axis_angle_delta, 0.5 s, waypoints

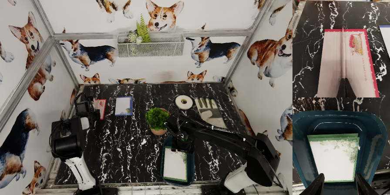R 179 -111 105, -2 -2 -100, -18 -98 2, 54. L 468 389 48, 74 1 -67, 2 -100 0, 2. Camera -121 66 894, 64 -1 -77, -2 -100 -1

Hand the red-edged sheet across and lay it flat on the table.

right position: 0.6 0.4 -6.8; rotation: 0.19 -0.66 0.73 1.2; gripper: 5.4
left position: 4.4 -0.2 -3.2; rotation: -0.02 -0.96 -0.27 1.0; gripper: 0.0
